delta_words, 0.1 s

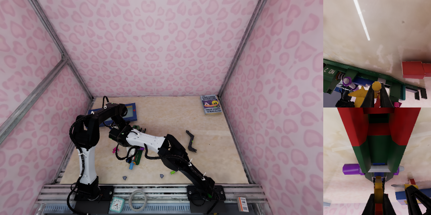R -176 808 384, 8 92 39, -98 0 19, 13. L -236 839 449, 38 87 -31, 18 27 95, 10. Camera 884, -1 77 64, 100 2 0

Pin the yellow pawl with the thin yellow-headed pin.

R right 1 up 1 away 6 tipaway 0 close 13 L right 5 up 2 away 8 tipnear 1 ccw 2 tipright 4 close 10
